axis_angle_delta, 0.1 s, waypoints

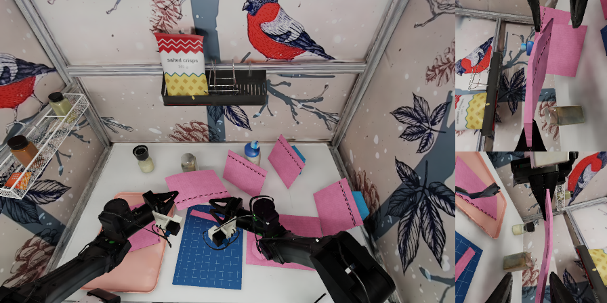R 289 11 189, 40 91 -9, 28 -2 96, 41. L 314 136 217, 73 -68 -11, -14 1 -99, 2. Camera -86 -64 875, 67 4 -74, 4 -100 -2

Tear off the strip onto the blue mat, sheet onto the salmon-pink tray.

right position: -0.4 1.8 1.9; rotation: 0.73 -0.62 0.30 6.9; gripper: 4.2
left position: 0.0 0.1 0.0; rotation: -0.60 -0.28 0.75 0.5; gripper: 0.0
